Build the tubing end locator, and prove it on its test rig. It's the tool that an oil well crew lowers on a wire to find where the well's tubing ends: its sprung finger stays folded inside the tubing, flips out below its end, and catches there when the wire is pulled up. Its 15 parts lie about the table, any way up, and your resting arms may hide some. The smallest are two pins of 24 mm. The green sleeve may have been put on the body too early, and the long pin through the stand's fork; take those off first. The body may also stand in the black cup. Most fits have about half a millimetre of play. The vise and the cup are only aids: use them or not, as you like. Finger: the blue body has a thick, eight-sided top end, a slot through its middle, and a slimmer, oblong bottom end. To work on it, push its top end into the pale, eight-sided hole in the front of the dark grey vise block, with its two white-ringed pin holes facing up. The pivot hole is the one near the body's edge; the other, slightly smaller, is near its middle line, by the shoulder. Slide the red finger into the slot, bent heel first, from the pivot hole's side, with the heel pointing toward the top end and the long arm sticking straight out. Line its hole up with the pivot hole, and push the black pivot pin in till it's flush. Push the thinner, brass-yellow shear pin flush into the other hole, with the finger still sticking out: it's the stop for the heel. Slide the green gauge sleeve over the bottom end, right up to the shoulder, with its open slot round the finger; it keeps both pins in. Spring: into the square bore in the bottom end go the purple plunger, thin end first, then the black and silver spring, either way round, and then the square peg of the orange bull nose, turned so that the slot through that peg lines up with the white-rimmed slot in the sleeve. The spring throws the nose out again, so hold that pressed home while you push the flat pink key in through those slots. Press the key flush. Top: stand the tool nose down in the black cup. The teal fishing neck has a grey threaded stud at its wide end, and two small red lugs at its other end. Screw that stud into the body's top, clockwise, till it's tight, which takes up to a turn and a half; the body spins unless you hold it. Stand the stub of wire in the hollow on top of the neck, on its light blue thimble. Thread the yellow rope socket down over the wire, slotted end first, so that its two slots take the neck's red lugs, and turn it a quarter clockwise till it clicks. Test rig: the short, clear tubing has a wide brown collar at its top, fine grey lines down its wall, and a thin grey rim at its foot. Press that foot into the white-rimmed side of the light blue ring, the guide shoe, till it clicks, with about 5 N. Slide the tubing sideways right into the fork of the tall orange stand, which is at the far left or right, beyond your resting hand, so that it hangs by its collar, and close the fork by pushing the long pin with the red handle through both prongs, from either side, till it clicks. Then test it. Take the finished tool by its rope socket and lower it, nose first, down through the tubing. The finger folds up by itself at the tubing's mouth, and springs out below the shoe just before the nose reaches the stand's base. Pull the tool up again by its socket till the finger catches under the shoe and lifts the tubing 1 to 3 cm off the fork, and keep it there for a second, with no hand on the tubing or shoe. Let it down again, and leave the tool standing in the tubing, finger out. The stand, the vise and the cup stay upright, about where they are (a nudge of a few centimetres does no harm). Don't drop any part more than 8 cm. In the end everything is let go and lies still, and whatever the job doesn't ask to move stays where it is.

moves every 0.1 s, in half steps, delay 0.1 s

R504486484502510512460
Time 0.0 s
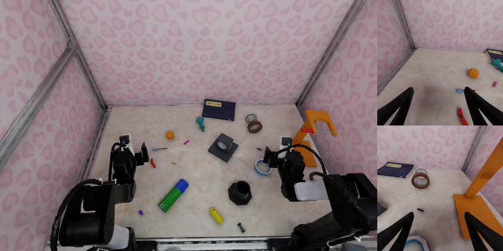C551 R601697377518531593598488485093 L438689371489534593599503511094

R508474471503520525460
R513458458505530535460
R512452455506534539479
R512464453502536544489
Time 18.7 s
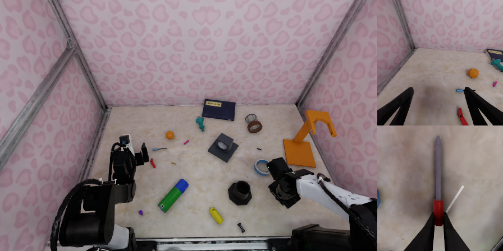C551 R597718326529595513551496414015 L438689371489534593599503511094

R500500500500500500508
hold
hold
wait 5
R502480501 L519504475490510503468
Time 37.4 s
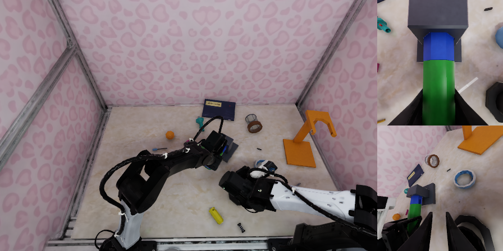C551 R558689346527554579564551443025 L524702363524589539578507438044

L494498493
L494496493
L494498493
L496496494
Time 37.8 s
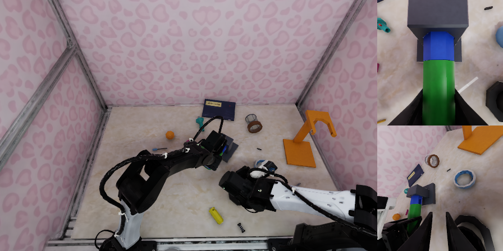C551 R558689346527554579564551443025 L524702363524589539578507437044

L496496494
L497498497
hold
hold
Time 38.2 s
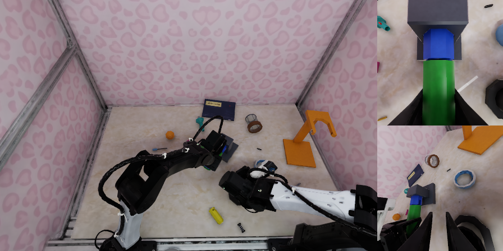C551 R558689346527554579564551443025 L524701362523589538578507437044

hold
L503500503
L505500509
L508500512
L511498515
L514500519
L519502523
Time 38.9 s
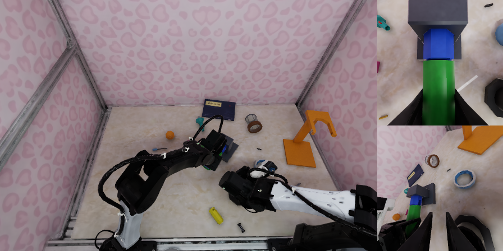C551 R558689346527554579564551443025 L523701362523590537577506437044

L523502529
L526504532
L522504531
L520504525
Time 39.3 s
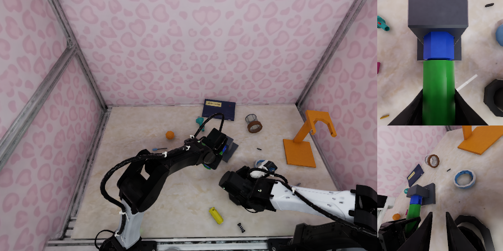C551 R558689346527554579564551443025 L524700363522591536577506437044

L519504523
L519504523
L519504523
L519504523
L516504519
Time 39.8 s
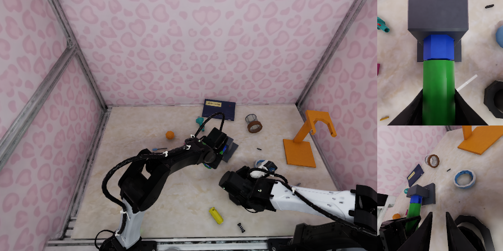C551 R558689346527554579564551443025 L525701364522591536577506437044

L511502515
L507502509
L504500506
hold
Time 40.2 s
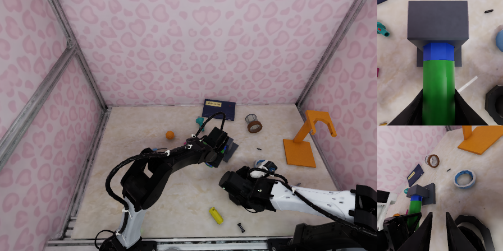C551 R558689346527554579564551443025 L526701366523590538578506437044

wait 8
L502502501
L502506501502500496490
L500508500502500494490
L500510500505498493490
L499510497505498493490
L500508496505500493490
L495508491
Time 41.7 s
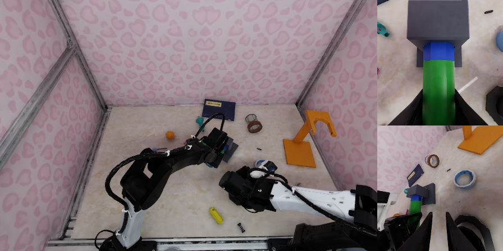C551 R558689346527554579564551443025 L526702366524589538578506437044

L492508488
L488506482
L486506477
L485506479
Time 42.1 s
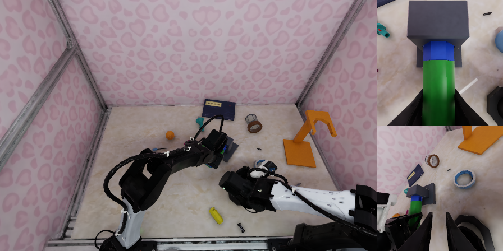C551 R558689346527554579564551443025 L526702366526588540578506437044

L480506475
L477506471
L476506473
L476504473494498504490
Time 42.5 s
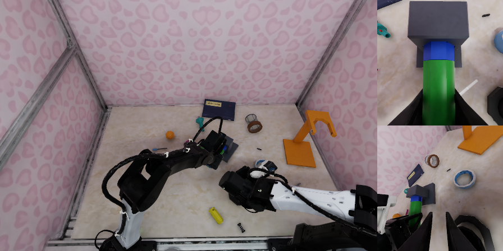C551 R558689346527554579564551443025 L526702365527587542578505437044

L476504475494498504490
L476504475494498504490
L476504475494498504490
L476504473494498504490
L476504475491498505490
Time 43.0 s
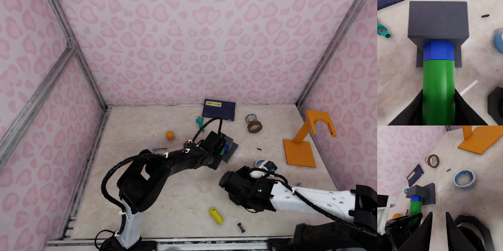C551 R558689346527554579564551443025 L526703365528586542578505437044

L480504479491498505490
L483504482493498506490
L486504486494498504490
L489506489494498504490
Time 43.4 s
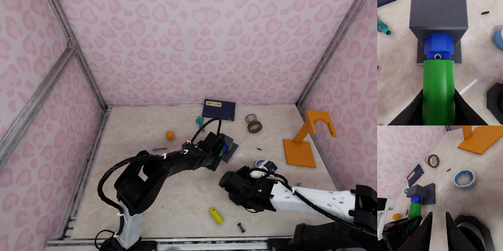C551 R558689346527554579564551443025 L524702363527587541578505437044

L495506496
L499508502
L499508502
L499506502
L499506502
L499506502
L499506502
L499506502
L499506502
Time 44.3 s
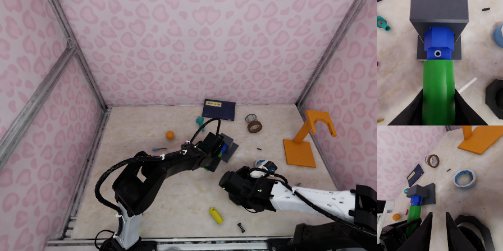C551 R558689346527554579564551443025 L523702362527588540578505437044

L501506503
L501506503
L496506494
L490506487
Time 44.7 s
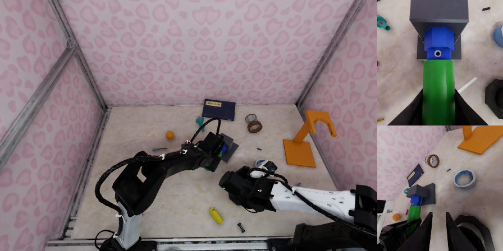C551 R558689346527554579564551443025 L523702362526588539578505438044

L483506478
L477508471
L468506461
L463506453
